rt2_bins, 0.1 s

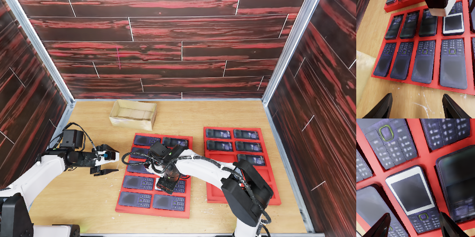R 214 -34 68, 5 15 -99, 90 -44 -2, 64. L 283 186 126, 28 -70 -66, -94 -6 -33, 65. Camera -109 -79 879, 63 1 -77, 0 -100 -1

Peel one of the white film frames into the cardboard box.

0 128 128 128 130 134 89 74 128 128 128 128 128 128 72
